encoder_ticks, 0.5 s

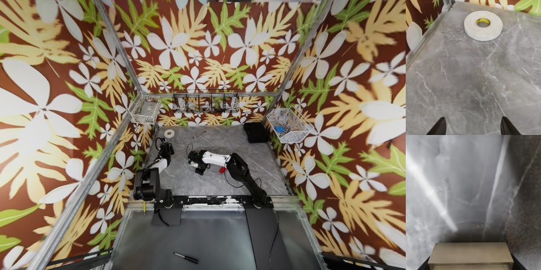R joints 59 132 104 -61 1 -6, 227 76 18, 1 -1 -100, 90 -43 1, 63. L joints 5 82 36 12 -12 -8, 384 369 111, 77 26 -58, 33 -95 0, 51. Camera -138 52 922, 64 2 -77, 0 -100 -2
2715,3554,3234,1353,2064,1985,63,2101,2985,2453,2179,1907,1953,51

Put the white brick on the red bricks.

2711,3529,3283,1280,2061,2022,22,2101,2985,2452,2179,1907,1953,51
